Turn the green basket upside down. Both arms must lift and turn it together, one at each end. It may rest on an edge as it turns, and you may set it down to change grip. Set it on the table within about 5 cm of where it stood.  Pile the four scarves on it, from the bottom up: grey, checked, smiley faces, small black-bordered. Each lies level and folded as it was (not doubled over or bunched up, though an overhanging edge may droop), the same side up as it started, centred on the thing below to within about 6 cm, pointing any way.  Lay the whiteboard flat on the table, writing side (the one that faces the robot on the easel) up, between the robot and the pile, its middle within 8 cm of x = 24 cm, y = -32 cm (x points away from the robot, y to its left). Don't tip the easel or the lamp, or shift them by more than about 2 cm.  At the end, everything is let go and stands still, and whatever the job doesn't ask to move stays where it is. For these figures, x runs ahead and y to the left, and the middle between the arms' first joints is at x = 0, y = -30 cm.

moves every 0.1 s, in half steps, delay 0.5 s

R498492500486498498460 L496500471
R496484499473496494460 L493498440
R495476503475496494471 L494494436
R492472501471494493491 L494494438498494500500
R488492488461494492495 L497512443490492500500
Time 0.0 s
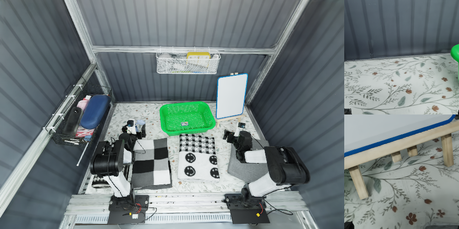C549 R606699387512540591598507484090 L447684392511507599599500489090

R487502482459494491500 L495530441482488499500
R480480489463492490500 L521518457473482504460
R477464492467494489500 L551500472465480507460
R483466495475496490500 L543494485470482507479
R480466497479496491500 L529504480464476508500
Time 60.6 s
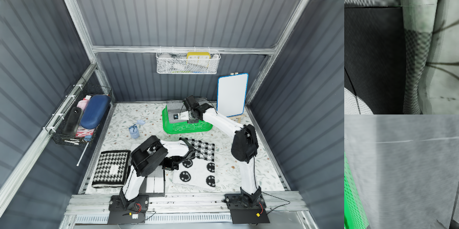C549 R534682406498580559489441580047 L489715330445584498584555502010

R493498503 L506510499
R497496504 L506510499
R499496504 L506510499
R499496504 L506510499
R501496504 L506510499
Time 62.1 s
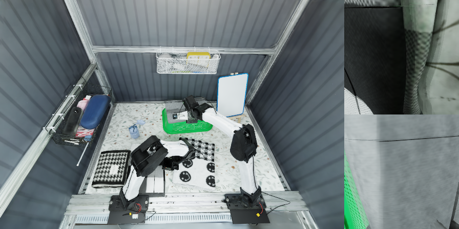C549 R532683407494581558491442581047 L489715330445584498584555502010

R509514495493500493500 L506510499
R511518480491502493500 L506510499
R513518468493502495500 L506510499
R517518444493502493500 L506510499
R522514427491504493500 L506510499
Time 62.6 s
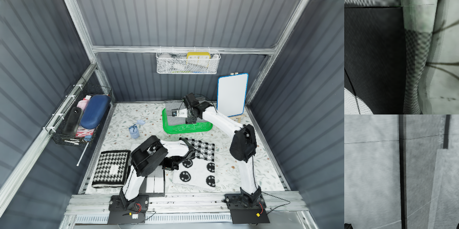C549 R530678409492578561493438578088 L489715330445584498584555502010

R518482414495504495500 L506504499
R514456413 L505500497
R516440413500504500500 L504484501501502496491
R521434418496508499500 L504470503501504496491
R527462431489520508493 L499444506503512492491
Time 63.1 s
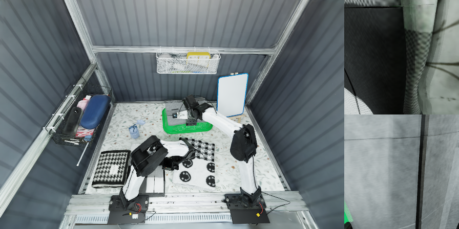C549 R533684404495582557491443582088 L489715330445584498584555502010

R535492435479530517493 L496420512504520490491
R542512440475536520495 L493392519506528489491
R545524436470538522500 L486376524506534489491
R539522445475532516500 L482390522507532495491
R539518447475532516500 L478388527509538495491
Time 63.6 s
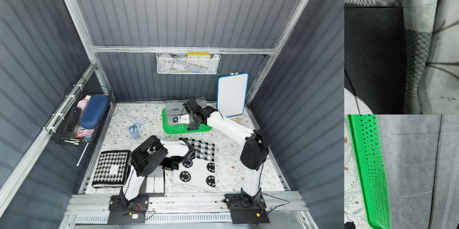C549 R532674393492581558493441580087 L489714330445584498584555502010

R539516445475534516500 L473386528509542495491
R537514447477530515500 L473392528509540495491
R537514443475534516500 L475384532511544492491
R538514439471538520500 L472380534512550490491
R534512449475530514500 L476400526511542494491
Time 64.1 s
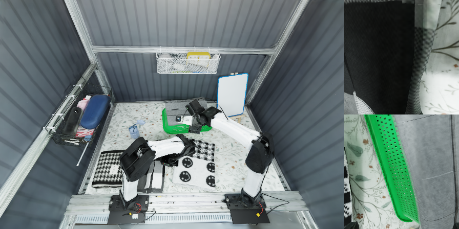C549 R536676385491586551517451586081 L489701333455589506588546491010

R535514445473532516500 L473398528513546494491
R536516439471536518500 L471400530513552494491
R539518431468540521500 L470394534511558492491
R539516431468542523500 L470386538514562488491
R539516431468544525500 L474388534514564488491
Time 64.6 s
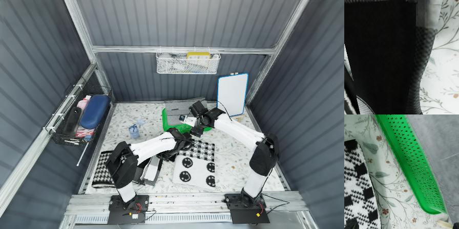C549 R540678379489590542538464585081 L487687338466593516589537473010

R537516431465544527500 L475396528512566488491
R537518431465544527500 L483402528511564492491
R537518431465544527500 L487404530513562494491
R536520429467544527500 L501408533518556501491
R533520430467544527500 L509412532522550503491
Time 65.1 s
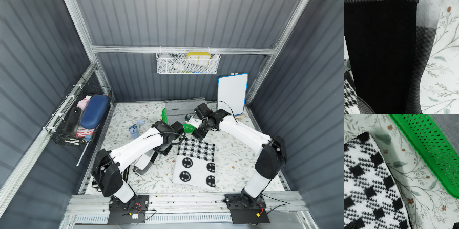C549 R544680372485593534557481580081 L483676343476594525581533451010

R531520434469544528500 L525416532529542511492
R528520438469544529500 L535420536532536515491
R526522437471542530500 L553424539541532523492
R526522437471542530500 L563424538546530528491
R522522439471542530500 L567420535552526527491
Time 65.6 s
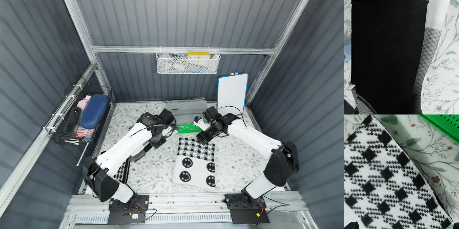C549 R550683363476594523578504563081 L480665349488594530562531428010

R520524440471540530500 L569412537557522525492
R512518451476530523500 L543416533550514516492
R512520451476528521500 L545410534553512512492
R512520449476530523500 L550404530555514511492
R513520454479526519500 L540408529551512508492
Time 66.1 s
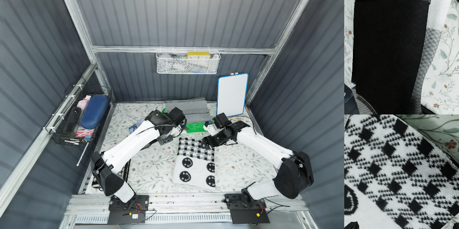C549 R556687353465592516589527538081 L490659353485589543538546420010

R512522449476528521500 L550402530554514506492
R508522449474532524500 L551392538556514505492
R508522453476526521500 L539396535550510502492
R512526447477526519500 L542390543553510500492
R515530446477526519500 L538384553555508501492
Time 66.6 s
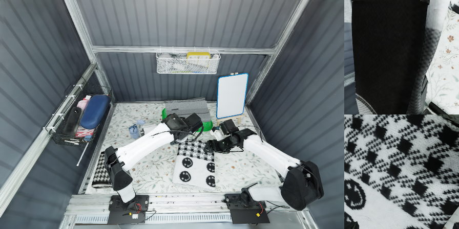C549 R559691346455588513589543515081 L503654356481577561519564426009

R514530448478520513500 L531388549549506498492
R508520463482512509500 L527386559547504495492
R500508478489506506500 L524384569548504491492
R501508480491504503500 L520386566544502491492
R503510478492502501500 L510388577544498489492
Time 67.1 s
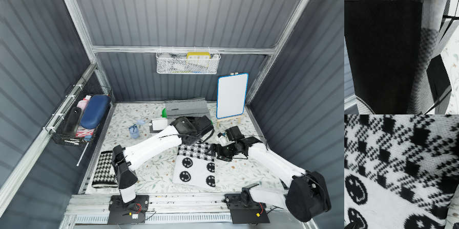C549 R562696339446583513583555493081 L514647361484562577504578438009

R504510476492500501500 L505388584543496487492
R504512476492500501500 L503388585543496487492
R503510480492500501500 L500388591541496484492
R504506486494500499500 L502388591541498482492
R504502490 L504388592540500480492
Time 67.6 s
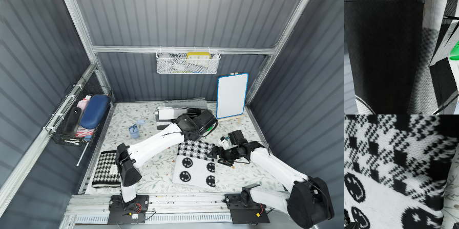C549 R563697337444582513581557486081 L520641372488551585497586448009

R501502492 L510392593540502478492
R501502494 L514392591540506478492
L516394590540506476492
L518394588542508476492
L518394590544508477492
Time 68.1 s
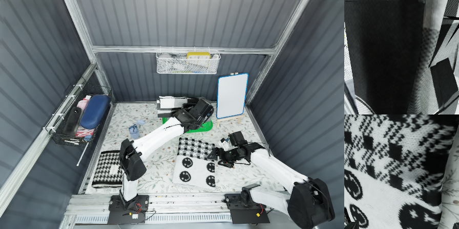C549 R563698335444582511580557485081 L520638388486542590495590457009

L517392586544508477492
L517394584546508477492
L519396582546510477492
L520396578548510479492
L520400578548510479492
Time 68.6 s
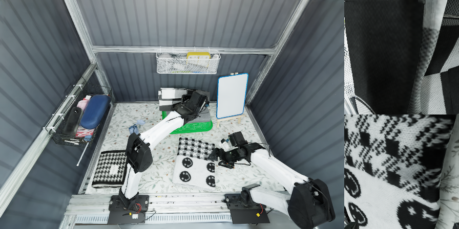C549 R563698334444582510581557484081 L522639409489534593494593465009

L521400574548510481492
L519396562548510481492
L516394549546510481492
L514392537544510481492
L514388529542508480492
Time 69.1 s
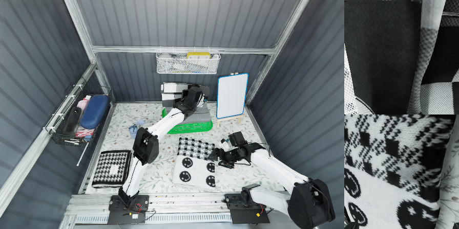C549 R563698334444582510581557484081 L524644427493526596492596474009

L511386522540508480492
L507384509538506480492
L503384505536504479492
L501384504536504479492
L503388507536502479492
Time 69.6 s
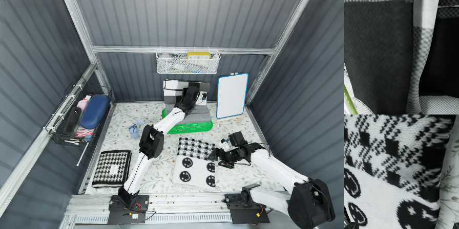C549 R563698334444582510581557484081 L527648439497518598490598482009

L501392508533502481492
L499394508533502481492
L499392504531502481492
L498388498531502481492
L499384494531502481492
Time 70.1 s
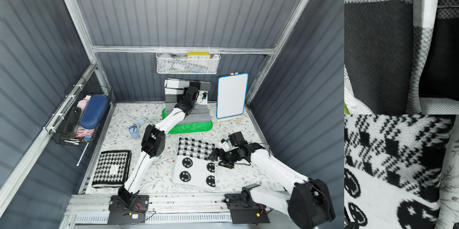C549 R563698334444582510581557484081 L528649442499514599490598486009

L497382491531502481492
L497382491531502481492
L497384491529502480492
L497384491529502480492
L497390491529502482492
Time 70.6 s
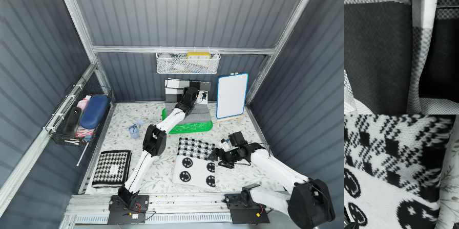C549 R563698334444582510581557484081 L529651444499513599490599487009

L495408491525500484492
L495432491518500489492
L495448491511500492492
L495456491509500493492
L495462491507500495492
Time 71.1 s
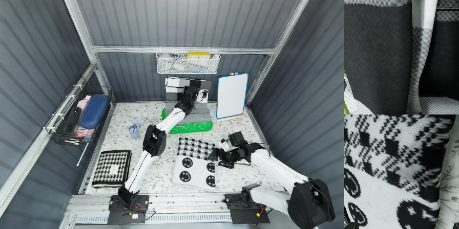C549 R563698334444582510581557484081 L529645445500507600493599493009

L495470491505500497492
L495476493
L497482493
L499494496
L502506500
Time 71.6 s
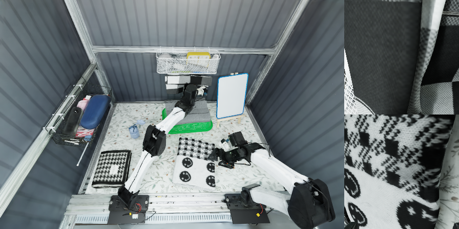C549 R563698334444582510581557484081 L529640445500501600496600499009

L504514503
L504518503
L504516503
L504516503
L504516503
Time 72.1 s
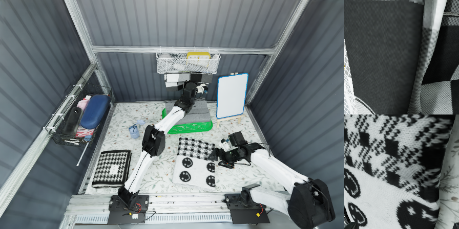C549 R563698334444582510581557484081 L528635443500498600499600502009

L502516502
L502516502
L502516502
L502514502
L502514502
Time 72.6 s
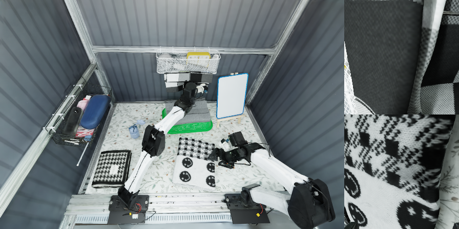C549 R563698334444582510581557484081 L528635443500498600499600502009

L502514502
L502512502
L502512502
L502510502
L502510502
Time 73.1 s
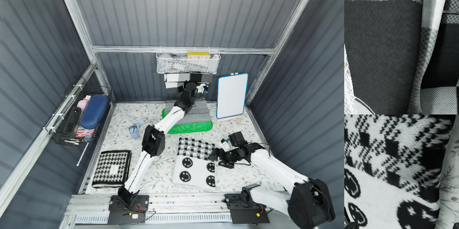C549 R563698334444582510581557484081 L528635443500499600498600501009

L502510502
L502510502
L502508502
L503516496501500496492
L504524490503498494492
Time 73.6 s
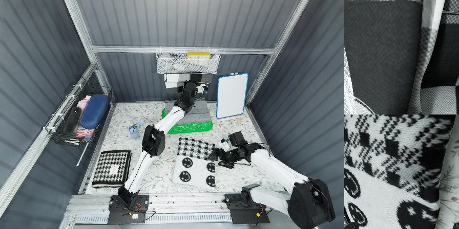C549 R563698334444582510581557484081 L528635443500499600498600501009

L503546482499498496492
L500538472499496494492
L499494469506496489492
L498458449505494483492
L501448431501494482492
L496442437501494484492
L497454431494492487492
L494474424485490490492
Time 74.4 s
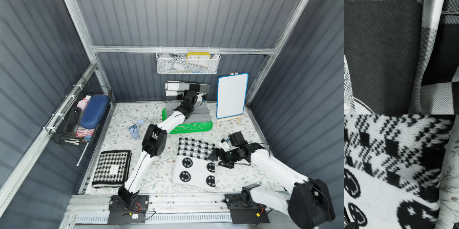C549 R563698334444582510581557484081 L529657443499510600491599490009

L489486429483490493492
L492496424479490495492
L492504422477490494492
L489506429479490495492
R490522513504500503500 L490512425477490494492
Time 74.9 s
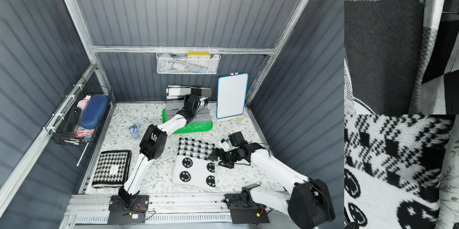C549 R563698334444582510581557484081 L531658432498516599496599484009

R480542523508502503500 L490520421472490496492
R480546525508502503500 L489518431476490496492
R479542519506500501500 L490526425472490498492
R481534517504500501500 L488538421468490499492
R484524512 L486528437474490500492
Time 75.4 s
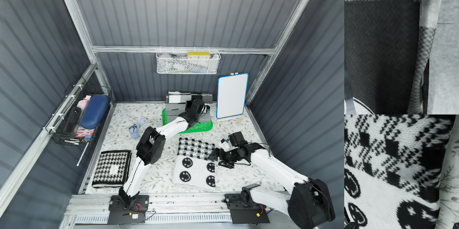C549 R563698334444582511581557485081 L532662420495529596497596471009

R481524507500500500493 L489530440474490500492
R475522504500500500493 L491528444474492500492
R473524502498498500490 L496522451476492498492
R478522500498498500494 L499520457478494499492
R488524500498498500488 L497512467479498503534
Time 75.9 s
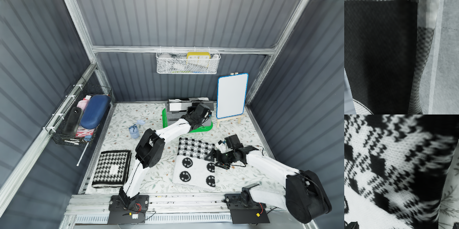C549 R561707336444582512580558484081 L533671408493546588501589454009

R494526497498498500491 L494514475479500507534
R497522495498498500482 L491512480473500506524
R499518494496498499482 L491518482467498507500
R501516492496498497482 L492528476468498507500
R499514492494498497482 L491542466474498510500
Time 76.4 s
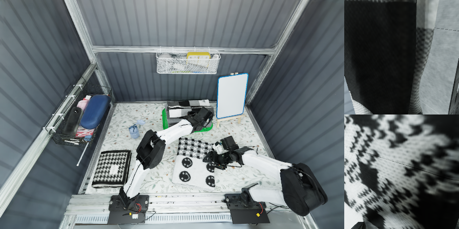C549 R557710336444582511581557485067 L533674401492556583504583444013

R501514492496498497482 L481552444475496516500
R501514492496498497491 L481544428479496517500
R501512492496498497491 L483518414484494514500
R501508492496498497491 L481482406488494512500
R501508492 L474462431495492507500
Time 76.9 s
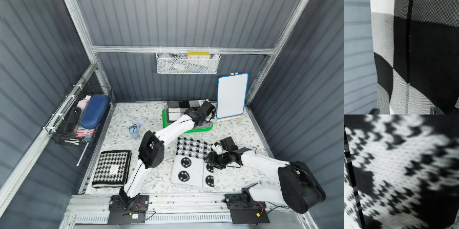C549 R557712337443581512580558485050 L535667400496561579509579440042

R502504488 L440470444497478506530
R504502485494498499490 L412494452497464504530
R504500485494498499490 L406514457495462507516
R507490483492498501490 L400526452494460509500
R507482481491498503490 L399526449495458507500
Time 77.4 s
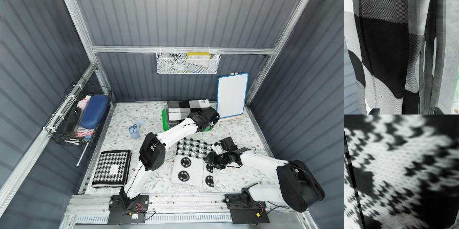C549 R557712337443581512580558485050 L537670388494567574507574433042

R507474479491498505490 L395524445495458507500
R507458483493500509490 L392518442495458507500
R502442488494500513490 L390518442497458508500
R499430496496502515490 L390520442497460508500
R493410509501502520490 L387522444496460510500
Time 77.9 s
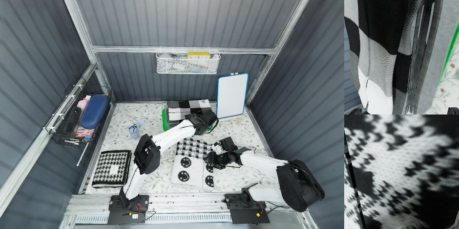C549 R557712337443581512580558485050 L528670382484568572520574435072

R489396518506504525490 L387522446496458510500
R487390520508506526490 L387520446496460510500
R486384524510508528490 L385520445494460511500
R485378528510510528490 L385518443494460511500
R485374532509512530490 L387516444494460511500
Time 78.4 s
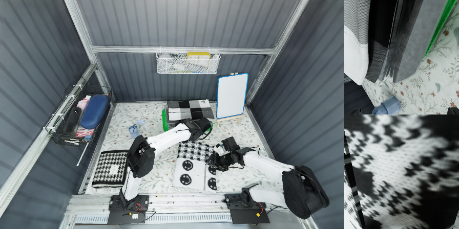C549 R559709332443582507580557480050 L513675373471570565537571440072

R484370536511514530490 L388518442494462513500
R484366536513514530490 L390520440492462513500
R484362536515516531490 L390520438490462513500
R482362536517516531490 L391520436490462513500
R482362536517516531490 L389520434488462510500
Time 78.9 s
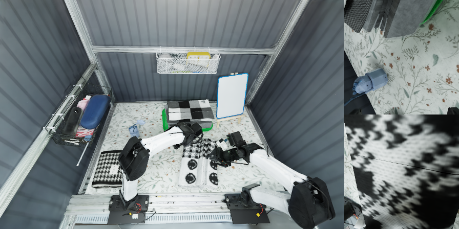C549 R558693336436576512573565478050 L496681365458571556553569451072

R483368532517514531490 L397516435488464512500
R485374530518512529490 L397516435486464512500
R486376526520512529490 L395518433486464512500
R486382524520510527490 L400516431484466512500
R486384522524506526490 L400514429484466512500
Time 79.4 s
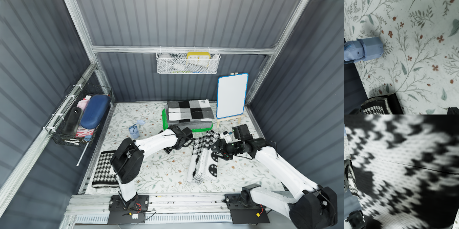C549 R557678342432570521565572474050 L481686357447572545563569464072

R484388522525504524490 L402514430484466512500
R485392520526502524490 L404514430482468513500
R487402516525500522490 L404514430482466513500
R490410515525500520490 L406514430482468511500
R488414512525498518490 L408514429482470511500
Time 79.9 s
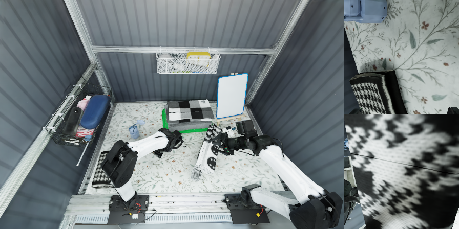C549 R556668345430565528558575468050 L466691350440574532571567478072

R488416510525496518490 L432506441484480512500
R488416512527496519490 L446502447484482510500
R490416513527498519490 L449502449484484510500
R488424510524496516490 L444502447482484509500
R493446509518498513490 L448500445482486511500
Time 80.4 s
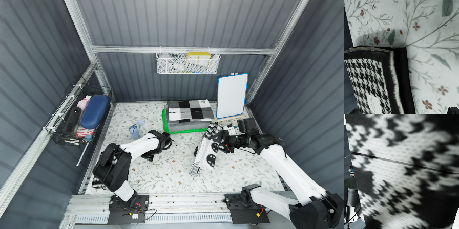C549 R556666346429564530555576466050 L450695342435574516574567492072

R494474509509498507490 L457498451482488511500
R499498506 L461498453480490511500
R500506502 L463498454480492509500
R502508502 L463498452480492509500
R502508502 L465496452480494509500
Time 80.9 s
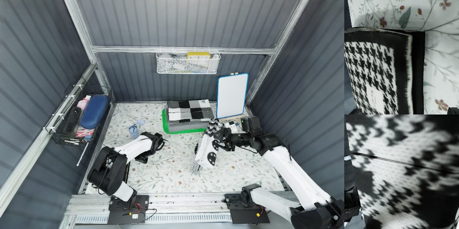C549 R554655347424555535550583476050 L443697338434575509575566501072

R502508502 L465496452478494511500
R500508502 L471496455478496511500
R500506502 L474494457478498511500
R500506500 L478492460478500509500
R500504500 L480492460478500509500
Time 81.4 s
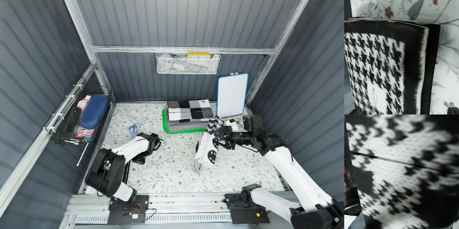C549 R554654347423553535548585477050 L439699336434575506575566505072

L480492460478500511500
L480492460478500511500
L480492462478500511500
L483492467482500509500
L486492473485502508500
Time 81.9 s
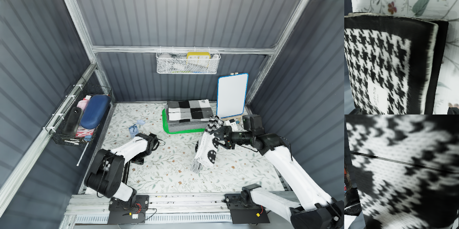C549 R554654348423554535548584476050 L438699336434575504575566507072

R502504500 L491492482489502506500
L493494491493502503500
L497496495
hold
hold
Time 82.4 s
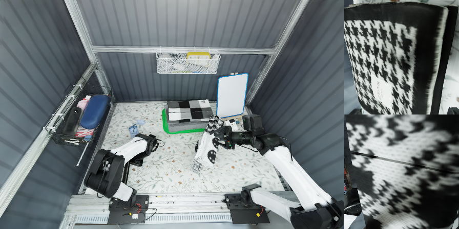C549 R554654348423554535548584476050 L437699332432574500574568503072

hold
hold
hold
hold
hold
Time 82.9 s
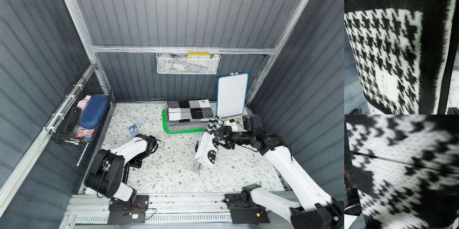C549 R554655348423554535548584476050 L436698330431572497572569500072

hold
R505500497 L525496520503514505518
R511500494 L551492536507526507518
R511500492 L558492542507530507509
R524498488 L565492549509532507500
R531496483 L569492549511534508500
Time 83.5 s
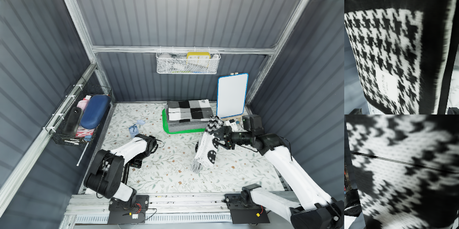C549 R554655348424554535549584476050 L436698330431572497572569500072

R529496480 L562494544511528506500
R538490476499494504490 L569496547514532504500
R549484471501494506490 L575496550514534504500
R543482472501496506490 L566498545512532504500
R548474477503498507490 L570498546512532504500
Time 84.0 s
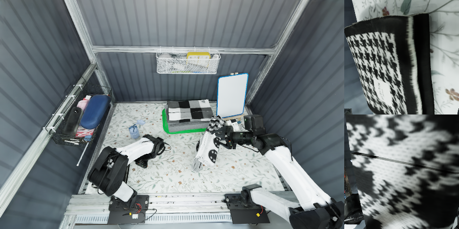C549 R558656349425555538549584475050 L445697336429569513568572487089

R551466482505500509490 L568498543512532504500
R557462485504502511490 L572498544512534504500
R564468492505504509490 L582498545512538504500
R560472489500502510490 L586498546514540504500
R547474485500500512490 L580498543512536502500
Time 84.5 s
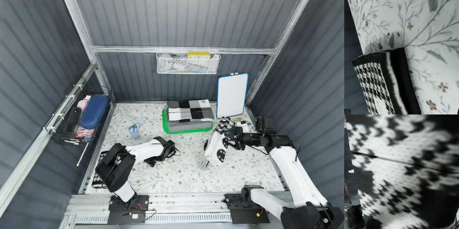C549 R569658350428556542548583471050 L456696342432566531562575478089

R539474484500498512490 L586498544514538504500
R531472481502498514490 L592494547514542504500
R517472480499496516490 L584496542514536504500
R515472484499498516490 L590494543514538504500
R510472487499498516490 L596492546515540504500
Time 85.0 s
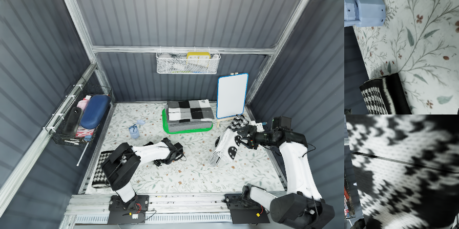C549 R588655352435555552545583468050 L470696348440562551553578467089

R504472488499500518490 L590492543514536502500
R494472489499498518490 L596490544514538504500
R482474487499496518490 L602488547515538504500
R476472486499496518490 L598488544514536504500
R476474486499496518490 L606486545515538504500
